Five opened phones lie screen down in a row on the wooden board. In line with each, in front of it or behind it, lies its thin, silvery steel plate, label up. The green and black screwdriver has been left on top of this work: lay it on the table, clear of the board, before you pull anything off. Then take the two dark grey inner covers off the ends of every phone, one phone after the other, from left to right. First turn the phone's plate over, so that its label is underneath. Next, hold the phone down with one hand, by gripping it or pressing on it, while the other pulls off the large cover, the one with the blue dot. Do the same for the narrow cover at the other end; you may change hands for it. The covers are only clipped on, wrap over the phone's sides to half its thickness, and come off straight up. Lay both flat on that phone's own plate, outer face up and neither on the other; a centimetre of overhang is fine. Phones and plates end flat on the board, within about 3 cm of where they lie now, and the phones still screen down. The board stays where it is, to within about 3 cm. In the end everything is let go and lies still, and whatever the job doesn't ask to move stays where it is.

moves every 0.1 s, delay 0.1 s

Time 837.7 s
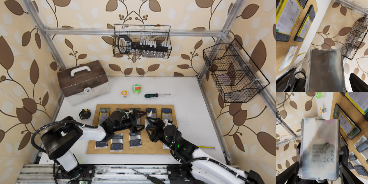C552 R513683334438533571498590457071 L512689342593521530506410544091

L509498506500504498500
L510498503500503498500
L510497502
L510499500
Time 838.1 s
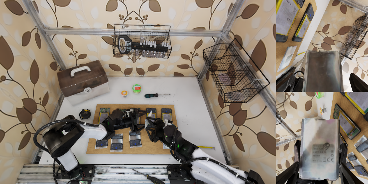C552 R513683334438533571498590457071 L513688343594520528505410544091

L511500498
L511500498
L511501498
L511501498
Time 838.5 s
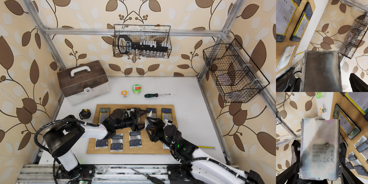C552 R513683334438533571498590457071 L514687343594519528505410543091

L509502499
L508502500
L507503501
L506503501
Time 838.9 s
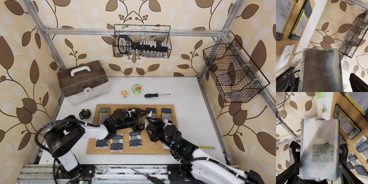C552 R513683334438533571498590457071 L515687342594518527505410543091

L506503501
L506503501
L505503501
L503501500
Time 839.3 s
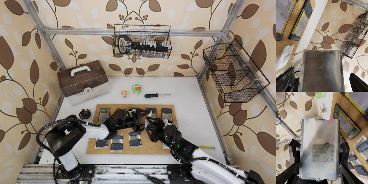C552 R513683334438533571498590457071 L516687342594519527506410543091

hold
hold
hold
L500499500501500499495
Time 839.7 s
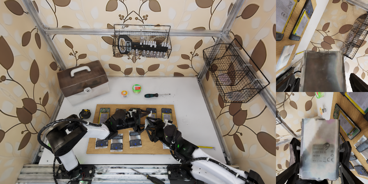C552 R513683334438533571498590457071 L517688342594519527506411544091

L500499500501500499495
L500499500501500500491
L500500500501500500491
L500500500501500500491
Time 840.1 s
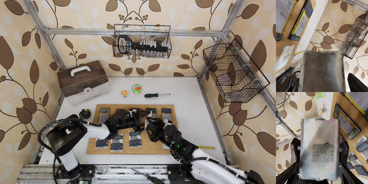C552 R513683334438533571498590457071 L517688342594519527505410544083

L500500500501500500491
L500500500500500500491
L499500500500500500491
L499500500500500500491
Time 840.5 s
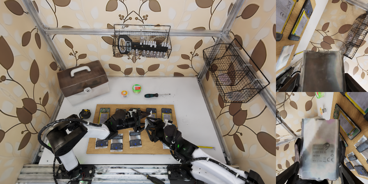C552 R513683334438533571497590457071 L517688342594519527505410544072

L499500500500500500495
L500500500500500500495
L499500500500500500495
L499500500500500500506
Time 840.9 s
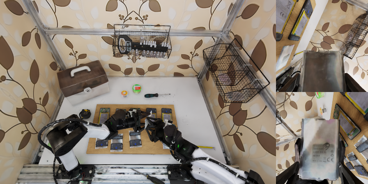C552 R513683334438533571497590457071 L517688342594519527505410544071

hold
hold
R500500499500500499514
R500500499500500499514
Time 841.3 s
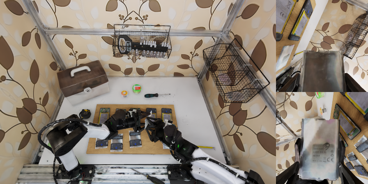C552 R513683334438533571497590457073 L517688342594519527505410544071

R499500499500500500510 L499499499
hold
R504497497 L494498497
R508494493500499500500 L490497495500501500500
R516492487500499500500 L489497497501499502500
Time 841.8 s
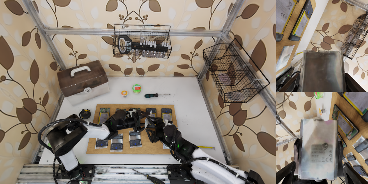C552 R514683334438534571498590456084 L517688342594519527505411544071

R522490482 L491494499502498503500
R523503487497500490500 L493510501501494514500
R521518492494499480500 L492530501500490526500
R521524500490498468500 L493547497502488541500
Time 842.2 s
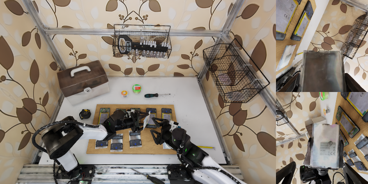C552 R520679330439532572498591459084 L514688341592523530509410543071

R525520505490496461500 L493554492505489551500
R528509511489493457505 L491548489512493559500
R529505513487490454505 L484543488518495564500
R528505517482485454500 L479539487524500569500
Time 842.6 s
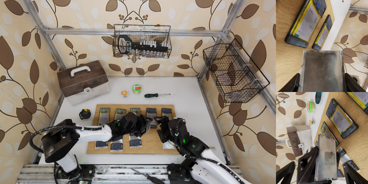C552 R527683334456559567531581450087 L518697338574555539541417539071

R527507519478481455500 L474540486527503574500
R526509523475478460500 L471538486530507576500
R525510523472475464500 L471531487532511575500
R523509524471472471500 L476527489531513566500
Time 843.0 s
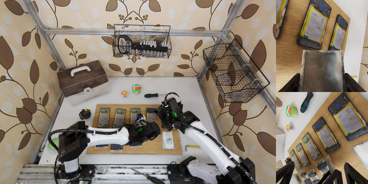C552 R534685346480586547567547443088 L523703331538576553584448516071

R521508525470471476500 L482523490528513558500
R520510525471471483500 L486525495521510542500
R519512523472472487500 L491527498515506528500
R517513521476476492500 L487527501509503517500
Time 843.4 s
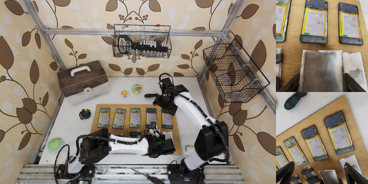C552 R539687361494598521588515454088 L526712325512574566599488495071

R514513519480479495500 L488525503505501511500
R510509513486486497500 L487516504504500509500
R507505508491491498500 L486511503503499509500
R504502500494495499500 L485509503503499509500
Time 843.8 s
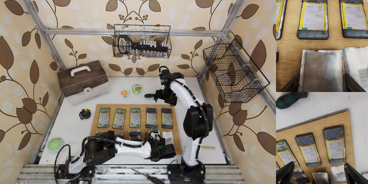C552 R542691372497600506595504470088 L526717324510573568600494492071

R503500496495498500500 L485508503503499509500
R503501494496500500500 L485508503503499509500
R503502495496501500500 L485508503503499509500
R502502495496501500500 L485508503503499509500
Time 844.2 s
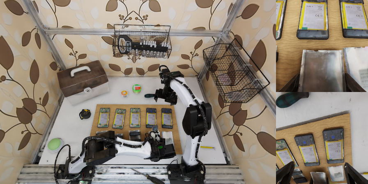C552 R542691373498600505596504473088 L526717324509573568600494492071

R502502495496501500500 L486507503503499508500
R501502496496501500500 L488505502502500507500
R501502498 L492503501501500504500
L496501500
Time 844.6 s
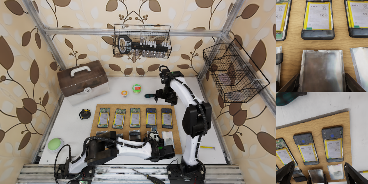C552 R543691372498600503596503473088 L523719325505571570600500493071

hold
hold
hold
hold
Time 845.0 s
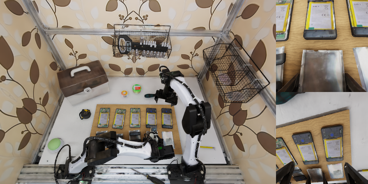C552 R543691371498600501596502473088 L522719325504571570600502493071

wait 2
L501499500500500500514
L501499500500500500514
L501499500500500500510
hold
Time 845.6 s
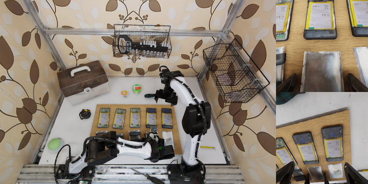C552 R543691371498600501596502473088 L522719325504571570600502493084

L502489500
L502480500500500499500
L503469501
L503460501
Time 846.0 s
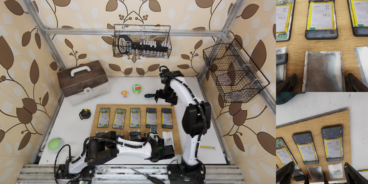C552 R543691371498600501596502473088 L521719325502571570600504493084

R499501501 L506458508501507502478
R499502501 L509458515502514506478
R493506505501497501500 L510464533503524516467
R488511510501495502500 L509471548504532525479
